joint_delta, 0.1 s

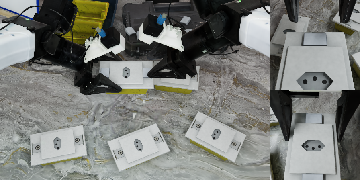R joints 24 99 79 -46 -44 -56, 317 -43 178, 0 76 -65, 100 -1 -1, 43. L joints -21 102 70 -31 51 56, 320 40 138, -2 -83 -56, -100 2 2, 77. Camera -110 3 746, 54 -1 -84, -1 -100 1

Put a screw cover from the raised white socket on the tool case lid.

R504511474551489513501 L500500500500500500459
